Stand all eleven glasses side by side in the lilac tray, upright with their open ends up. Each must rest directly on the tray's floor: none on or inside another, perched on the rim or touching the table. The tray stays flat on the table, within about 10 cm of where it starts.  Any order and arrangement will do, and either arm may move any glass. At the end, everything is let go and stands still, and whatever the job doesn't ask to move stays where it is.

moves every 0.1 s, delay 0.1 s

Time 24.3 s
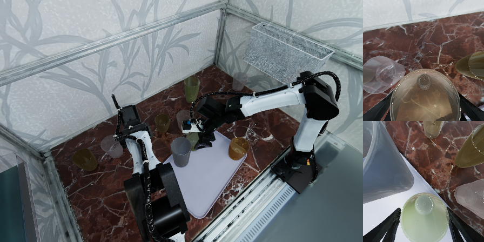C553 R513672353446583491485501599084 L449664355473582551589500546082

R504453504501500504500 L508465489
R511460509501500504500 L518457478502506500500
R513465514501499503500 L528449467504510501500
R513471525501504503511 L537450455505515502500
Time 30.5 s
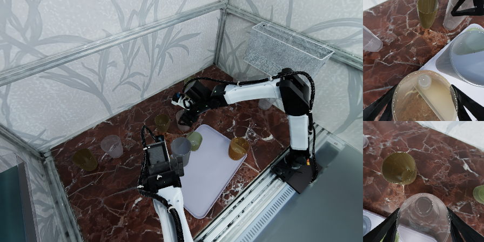C553 R501671385445581523537499593084 L483661320492582556599500513094

R509454501500499499500 L501461500
R519436495501498500500 L500460498
R526418492502496504500 L500463495500500500500
R533407482504495507500 L491470495499498499500
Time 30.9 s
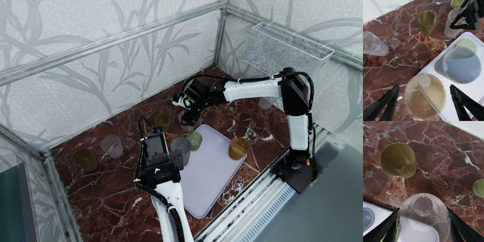C553 R507668383455587518537499593084 L482649323492581558599501513094

R536400473505494511500 L483474497499495499500
R539413459504493511500 L463482504499490499500
R543434449503492508500 L450492511498486499500
R544456440502491506500 L439506515497481499500
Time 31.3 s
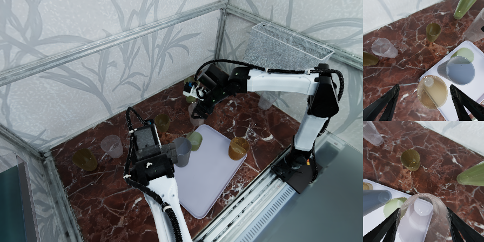C553 R519647374450585519533499594084 L472642325486581557597500523094

R544466439502491506500 L435513517498478499500
R540477449502494507500 L434517519500476500500
R534483458502496509500 L431518522502474501500
R522496473503498510500 L432520525503476503500
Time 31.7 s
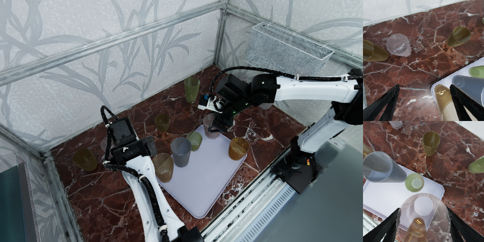C553 R533647355452587512523500597084 L453650330478585549590499543094

R512507483503499511500 L433521527504478503500
R499514493503499512500 L442520525504483504500
R491516498503498514500 L450516522504488504500
R484509501504498516500 L464508516504493504500
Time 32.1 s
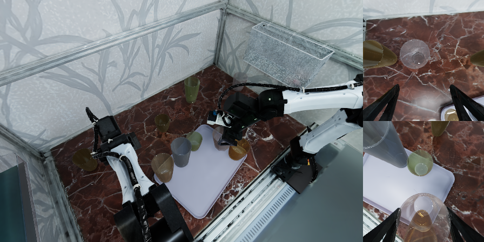C553 R541662350456589510522499598084 L436661337470585544582499557094

R480505502504498517500 L473502513504495504500
R479496503504498516500 L482497508503497503500
R479491503503498515500 L487495506503497503500
R480483502503498514500 L491496503502497502500
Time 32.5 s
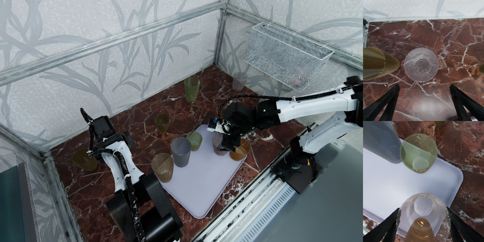C553 R540669350452587511522499598084 L431662340468583545581499559094

R485483502503498512500 L492497502501498502500
R488483501503498510500 L493498501
R490483501503498509500 L493497501
R491483501503498508500 L494498500
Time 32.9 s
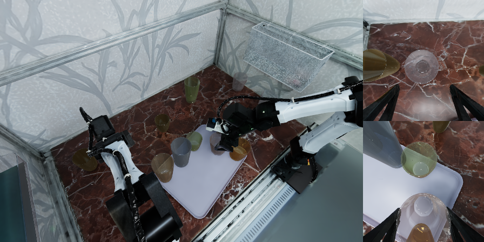C553 R539669350450586512522500598084 L430662341467583546581500559094

R491483501502498508500 L495499500
R491483501502498508500 L497500500
R492484500502499507500
R494486500501499506500
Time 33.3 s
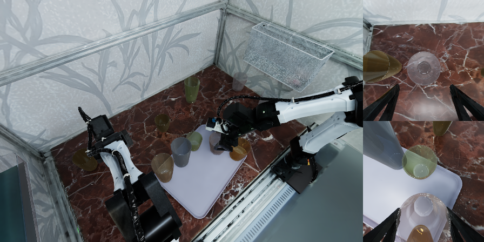C553 R537668351447584512521499598084 L429662341466582545580500560094

R496490500501500504500
R498495499
hold
hold
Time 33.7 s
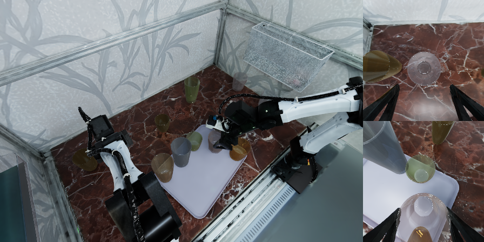C553 R536665351444582513521499598084 L429662341465582545580500560094

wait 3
R501505500 L499506502
R502509500499500501500 L497513504
R502512500 L492523510501499500500
R501512500 L488532514
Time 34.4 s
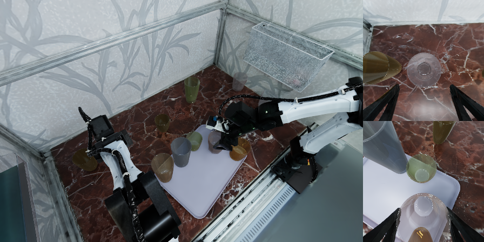C553 R537667350444582513520499598084 L428664342465582546580500560094

R499506501 L485531518
R497503501 L483524520
R499503501 L484509519
R500504501 L487500516
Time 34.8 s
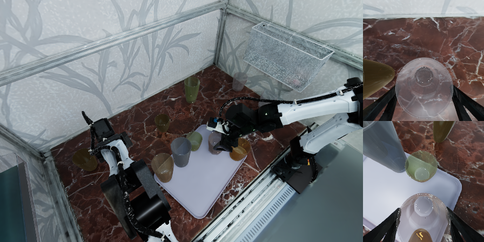C553 R537668350443581513520499598084 L423674348466583544579500561094

R501504500 L493497509
R501504500 L497499503
R501504500499500499514 L500503499499500499495
R500503500499500499511 L501504498499500499495
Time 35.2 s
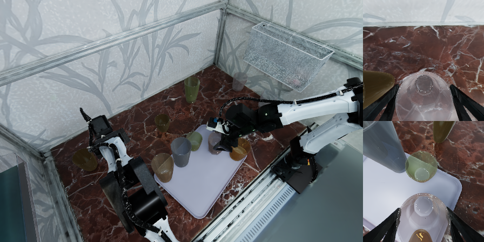C553 R537668350442581513520499598086 L421673350465581546579500561093

R500503500499500499508 L501504498499500499493
R501504500 L501504498499500499493
R502504500 L501504498499500499493
R502504500 L501504498499500499493
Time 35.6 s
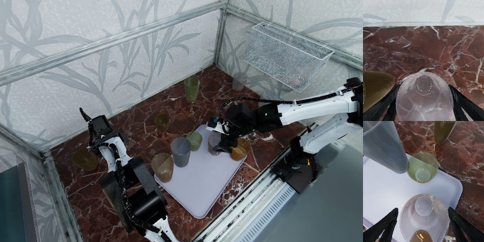C553 R536668350442581512520500598094 L421673350464581546579500561084

R502503500 L502504499499501499493
R502502500 L502503499499501499493
R501502500 L502503499499501499495
R501502500 L502503499499501499506
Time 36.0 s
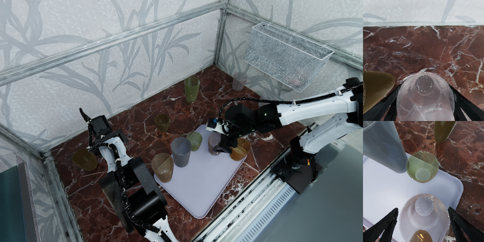C553 R536668350442581512520500598094 L421673350464581546579500561083

R501501500 L502503499
L502503499
R501493500 L502503499
R501486500 L501503499
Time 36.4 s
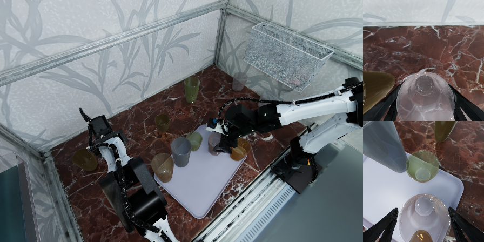C553 R537669350443581512520500598094 L421673350464581546579500561083

R501473501 L502495498
R497460502 L503487498
R496455508501501504500 L509467496
R497458513501502504500 L514447495
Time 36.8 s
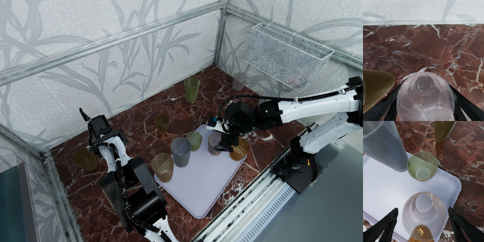C553 R536662350444582512520500598094 L422673349466583544579500561083

R499467529501505503500 L524430491
R498472541502506503500 L532413488505500504500
R494474555503509505500 L543405485507501505500
R490479561503510506500 L549408483507501505500
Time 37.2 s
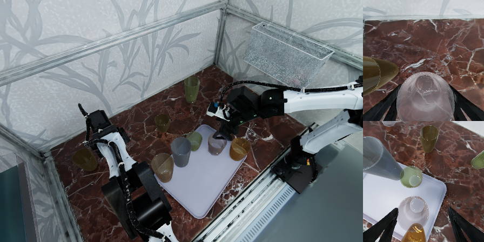C553 R536654363442580518530500595094 L429659345469585542580500560083

R488483563503512506500 L553423477506501504500
R486482565505513508500 L555438471503500502500
R483478567506514510500 L558450466502500501500
R482476569508515512500 L559453465501500501500
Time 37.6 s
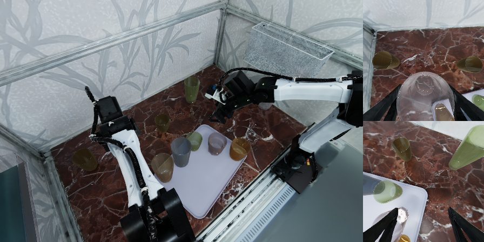C553 R535653384445578528546500589094 L446639339469583546582499557083

R480476571508516512500 L561457463502500502500
R480477572509516511500 L561458463503500502500
R477479571508515510500 L562465460503500502500
R476481570508513509500 L561469460503499502500
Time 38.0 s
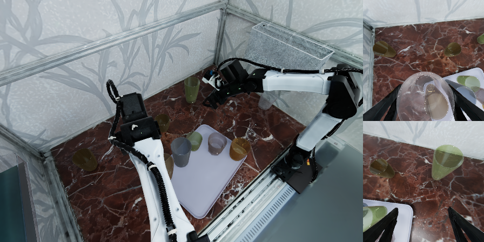C553 R530651405445573540559500581094 L467629330472584547585499552083

R476483560507510508500 L560478459502498502500
R478486551506507506500 L560485459502498501500
R483487536505504505500 L557496458502497501500
R487487527504502504500 L555503458503496501500
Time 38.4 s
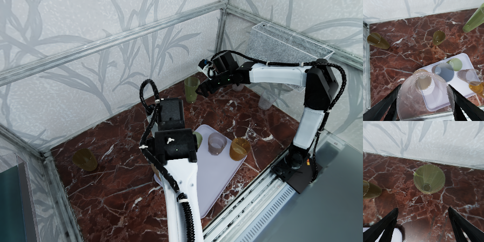C553 R524650421446570547565500576094 L489625320475584548588500547083

R492488516504501503500 L549515461504495502500
R494488511504501503500 L545523464505494502500
R496490507503501502500 L535534471506493501500
R496490507503501502500 L529540478507493501500
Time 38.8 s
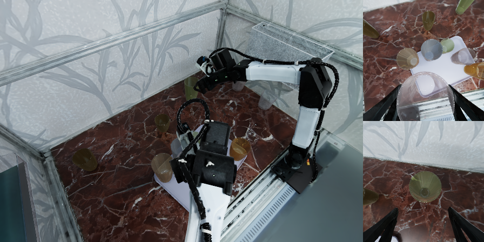C553 R523650423445569548566500575094 L509636308476586545591503542083

R496490507503501502500 L515544492509492500500
R496490507503501502500 L507545505511493499500
R496491506503501502500 L491540520513494498500
R498495504 L481534531514496498500
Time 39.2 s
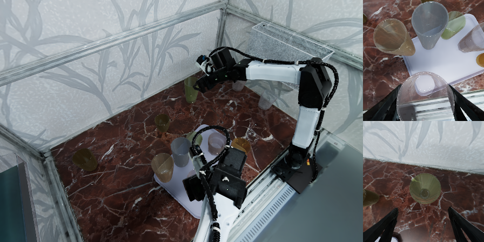C553 R523648424445567549566500575094 L513656303473587541589506544083

R499498503 L479523536514498498500
R499500502 L484517535512502499500
L494509528511504499500
L498504521510504499500
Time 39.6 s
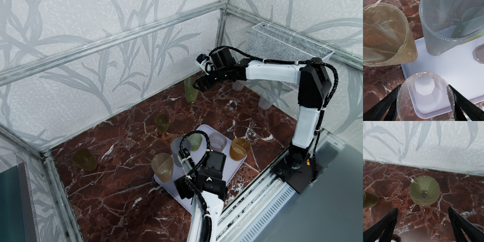C553 R522648425444566550566499575094 L505667310472585544587504548083

L501497515509503499500
L501494511507502499500
L501493508506501499500
L501494505505501500500
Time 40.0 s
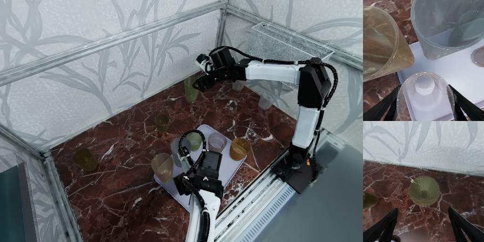C553 R522647425444566550566499575094 L505668312474584547589502546083

L500493505505501500500
L500493504505500500500
L500494503505500500500
L500495502504500500500
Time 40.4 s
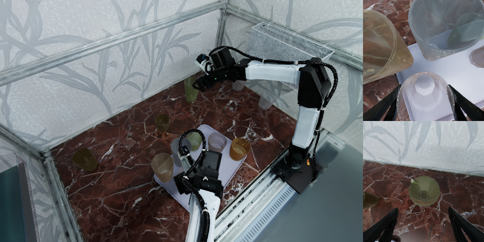C553 R522647425444566550566499575094 L506667313474584549589501546083

L499495501503500500500
L499496501
L499498500
hold
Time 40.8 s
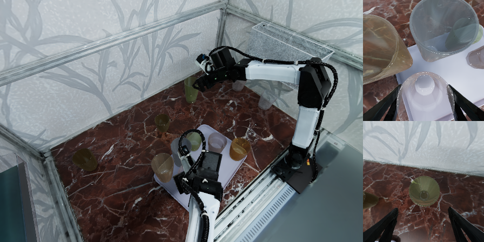C553 R522647425444566550566499575094 L506666314475582551589499546083

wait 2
R499505501 L499503500
R497511502 L498506499
R493521507 L498511499
R489533510 L497513500500499501500
R485538514 L498511501
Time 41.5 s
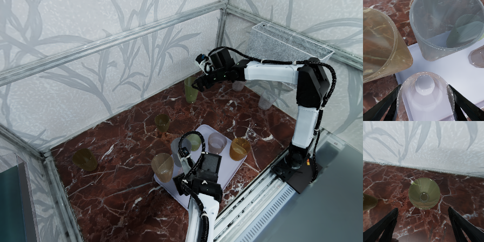C553 R520651427444565551566499575094 L505669312475582550589500545083

R483536517 L498508503
R480523518 L499505503
R479511519 L499505502
R483501516502499502500 L499504501
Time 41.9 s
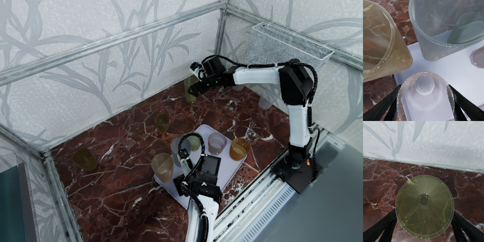C553 R515662431445568549566499575094 L505670313474582552589499546083

R487499512 L499505500
R494501506 L499505500
R498504502 L499505500
R501507500499500498495 L499504500499499501514
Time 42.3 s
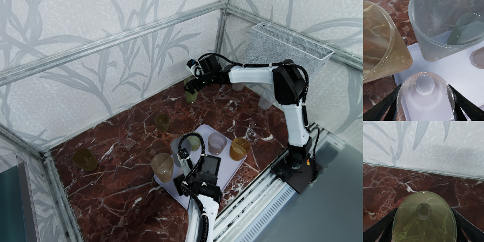C553 R512660435444565551566499575094 L505670313474582551589500546083

R501507500499500498495 L499502500499499500513
R501507500499500498493 L499501500500500500509
R501507499499500499493
R501504499499500499493
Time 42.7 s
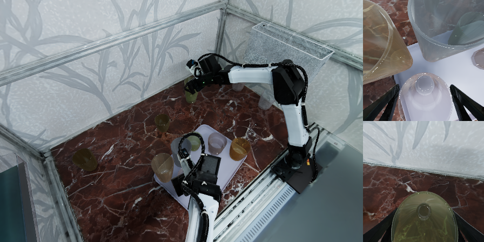C553 R511661435444566551567499575085 L505670314473581552589500546094

R501503499499499499493 L500502498
R501503499499499499493 L500502498
R501503499499500499495
R501503499499500499495
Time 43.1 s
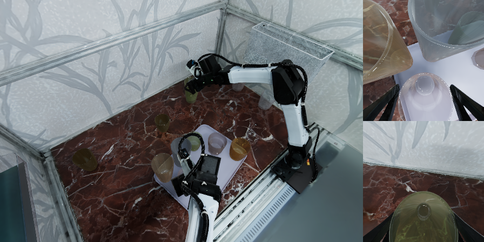C553 R512661435444566551567499574084 L505671313473582551589500546094

R501502499499500499506
R501503499
R501502499 L500492500
R501502499 L500484500
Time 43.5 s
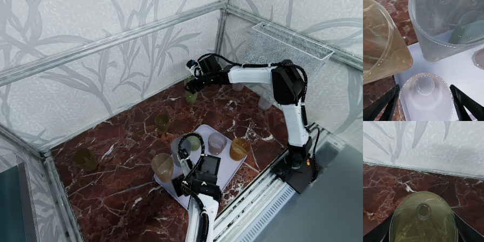C553 R512661435445566551567499574084 L505671313473582551589500546094

R501495498 L501470500
R501487497 L502455502
R503476491500499500500 L502447502
R503465485501498501500 L501449499
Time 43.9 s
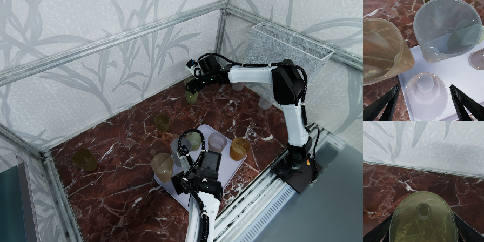C553 R512661434446568549567499575084 L505661314473581552588500547094

R508457468502495502500 L500455497
R513449452502493502500 L498458497
R515447436504489504500 L495462506
R512448428505486507500 L492467514
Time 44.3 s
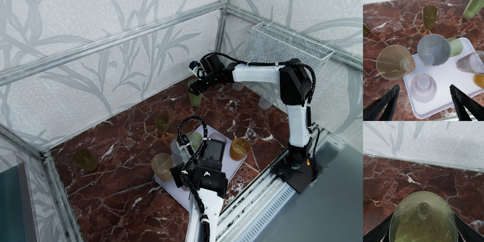C553 R518658424448572545564498577084 L504647316473580553588499547094

R512457426505484508500 L486479532497504500500
R513466428505484507500 L482487546497507500500
R512472430505484508500 L479494558498511500500
R511474430505484509500 L481495567500515500500
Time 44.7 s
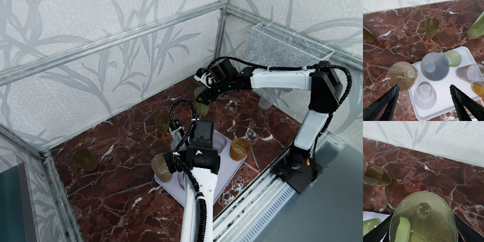C553 R525653400442573536552499586084 L496644328472583548588502548094

R506479433505486509500 L483497572503519499500
R502484437505488510500 L484498574504521499500
R496491452505492510500 L483504573505522499500
R495498466504495510500 L483509572505522499500
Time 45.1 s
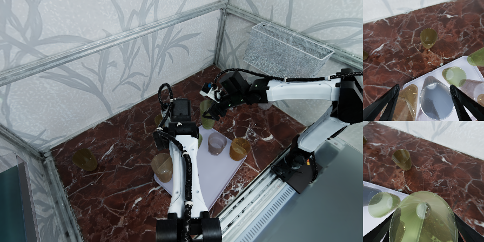C553 R529655378437574526537499593084 L487647348479584549593502536094

R493495483504499510500 L484519565506521500500
R493491493504502511500 L484527560506519500500
R491482498505502512500 L488527549506516500500
R491478500504502511500 L490524543506514500500
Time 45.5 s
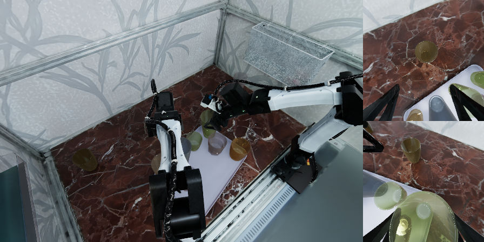C553 R529660374437573525536499593084 L480660364486585551597502522094

R493478500504501510500 L495511534507510500500
R493479499503501509500 L498502528508508500500
R493479499503501509500 L501493522507506499500
R493479499503501509500 L502490518507505499500
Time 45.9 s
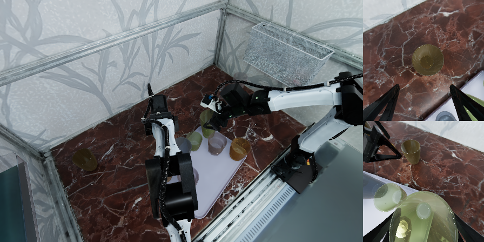C553 R529660374436573525536499593084 L478666369490585552599502516094

R494480499503501509500 L503490515506504499500
R496485500503501507500 L503492512505503499500
R498492501501501504500 L503493511504502499500
L503494510504502499500
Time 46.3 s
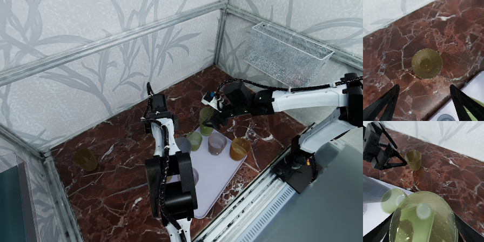C553 R527655373431566528537499593084 L478665370490584554599502515094

R500502500 L503494509503502499500
R500503500 L502497507
R501503500 L502499504
R501503500
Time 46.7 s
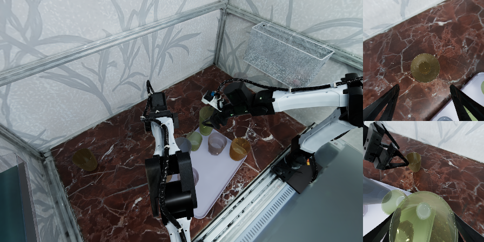C553 R527654373430566528537500593084 L478664373492582557599500514094

R501503500
R500502500
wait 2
R500505500 L500507502
R500508500 L499513504
R500513500 L498524512
R499516501500499499500 L497530518
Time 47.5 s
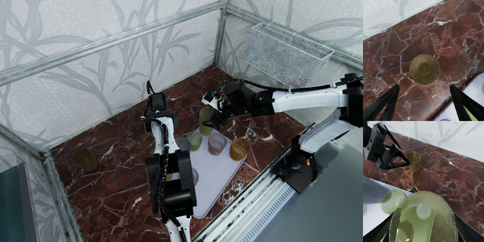C553 R527656373430566528537500593084 L478667374492582556599500513094

R499515501 L496528524
R498511501 L495520527
R499506502 L496507524503500501500
R498503502 L496499520503500501500
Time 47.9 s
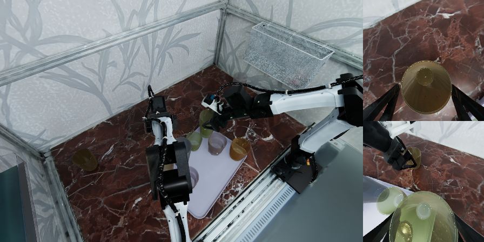C553 R527659373431567528537500593084 L476677381493583555599500514094

R499504502 L498496511
R499505501 L499497505
R500505501 L500501499500499500495
R500505500 L501502498499499500495
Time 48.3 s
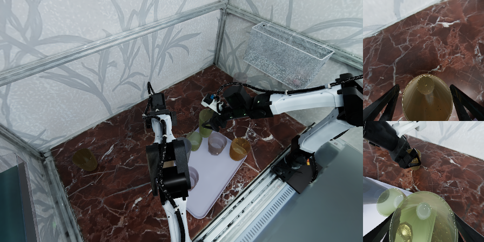C553 R527659373431566528537500593084 L476676384492581557599500514093

R500503500 L501502498499499500493
L501503498499499500493
L501502498499499500493
L501502498499500500493
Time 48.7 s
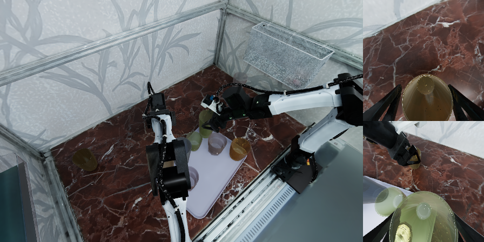C553 R527660373431567528537499593084 L476676384492581557599500514084

L501502498499500500493
L501502498499500500493
L501502498499500500493
L501502498499500500493
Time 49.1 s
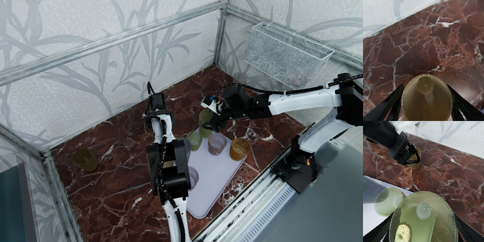C553 R527660373431567528537499593084 L476676384492581557599500513074

L501502498499500500493
L500502498499500500493
L500502498499500500495
L500502498499500500495
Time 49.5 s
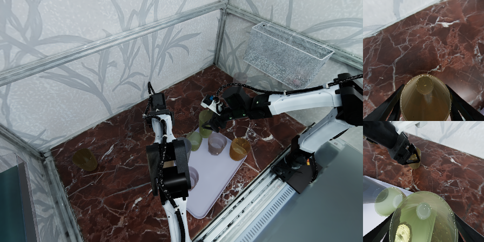C553 R527660373431567528537499593084 L476676384492581557599500513072

R500499500500500500514 L500502498499500500506
R500499500500500500512 L500502498
R500500500500500500508 L500502498
L500502498
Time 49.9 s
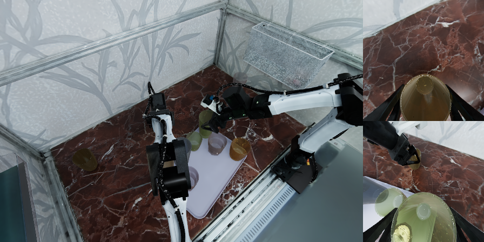C553 R527660374430566528536499593094 L476676384492581557599500513072

L500502498
L500502498
R502501499 L500502498
R502501499 L500502498
R502493499 L500502499
R502485499 L500502498
R502472500 L501494498
R500458500 L501486497
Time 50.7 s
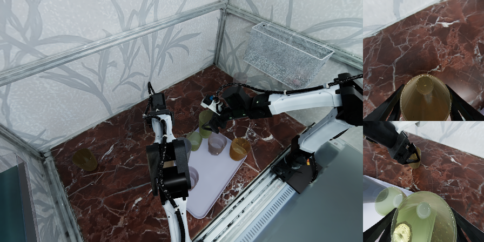C553 R527659373432568527536499593094 L476676384492581557599500513072

R502454502 L506466494
R505458503 L511446490499502500500
R513469512500501498500 L522428485501504500500
R520476521500502497500 L531410486505507500500
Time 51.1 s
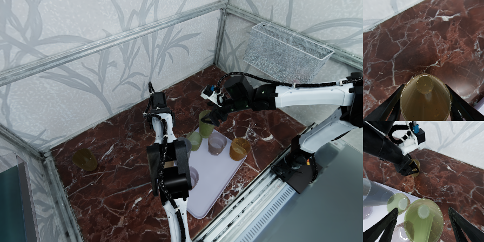C553 R526646375430566528536499593094 L479674380494586550599500512072

R529482538500506495495 L538401485509509501500
R534486548500509494495 L543402484511510501500
R537491556500514492493 L547413478509512501500
R537498557499517489493 L549425473508513500500
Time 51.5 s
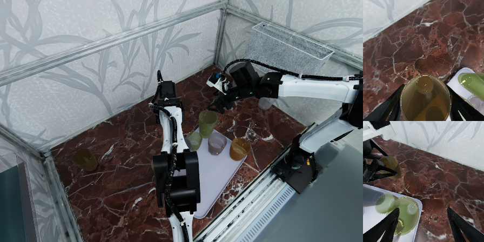C553 R535641391436568536547497588088 L492652373498585553600500503072

R537509557497521486493 L552438468506514500500
R539516559496525483493 L553445464506515499500
R542517560495528482493 L555455460506516499500
R544515561494531483493 L556462458506517498500
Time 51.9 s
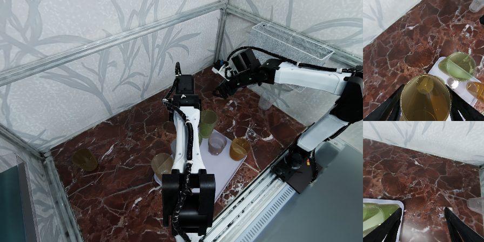C553 R545643411454576546564492576078 L509641362505585552599501488072

R545515561493533484493 L554472455506517498500
R547517559492534484493 L553478455507517498500
R549521556491532485493 L550487455508516497500
R550525553490530486493 L549491458510516497500
